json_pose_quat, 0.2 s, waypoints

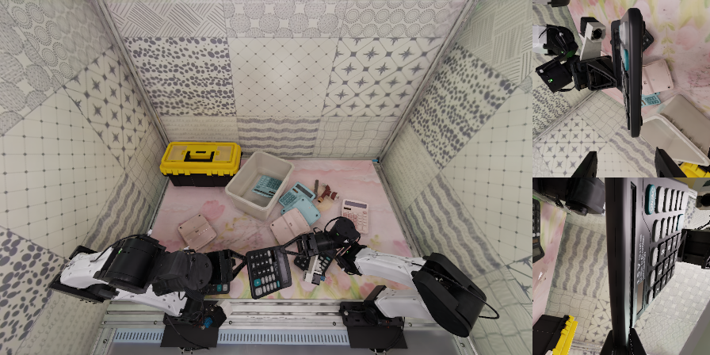R 138 1 227, -21 98 3, -33 -10 94, 10. L 64 131 333, 38 -66 -65, 13 74 -66, 46. Camera -116 55 883, 64 1 -77, 1 -100 0
{"right": {"position": [0.138, 0.001, 0.227], "rotation": [0.051, -0.191, 0.668, 0.718], "gripper": 0.010}, "left": {"position": [0.064, 0.131, 0.333], "rotation": [0.208, -0.009, 0.908, -0.364], "gripper": 0.046}}

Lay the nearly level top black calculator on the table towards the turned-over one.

{"right": {"position": [0.139, 0.000, 0.229], "rotation": [0.057, -0.195, 0.665, 0.719], "gripper": 0.000}, "left": {"position": [0.063, 0.132, 0.333], "rotation": [0.206, -0.013, 0.908, -0.364]}}
